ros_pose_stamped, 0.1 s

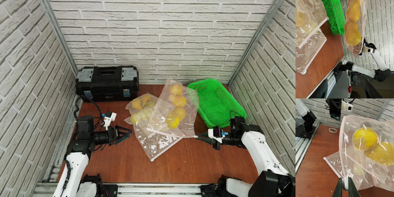R 200 -179 217, 18 95 -26, 96 -11 27, 10. L 202 152 240, 28 -94 -21, -17 -26 95, 56. Camera -120 64 895, 63 0 -78, 0 -100 1
right_pose: {position: {x: 0.1999, y: -0.1792, z: 0.2170}, orientation: {x: -0.534, y: -0.589, z: -0.518, w: 0.315}}
right_gripper: {position: 0.0096}
left_pose: {position: {x: 0.2025, y: 0.1517, z: 0.2400}, orientation: {x: 0.777, y: 0.020, z: 0.163, w: 0.607}}
left_gripper: {position: 0.0560}

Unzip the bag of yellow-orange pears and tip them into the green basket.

right_pose: {position: {x: 0.2242, y: -0.2082, z: 0.2110}, orientation: {x: -0.545, y: -0.600, z: -0.533, w: 0.242}}
right_gripper: {position: 0.0000}
left_pose: {position: {x: 0.2008, y: 0.1615, z: 0.2474}, orientation: {x: 0.802, y: -0.023, z: 0.177, w: 0.571}}
left_gripper: {position: 0.0497}
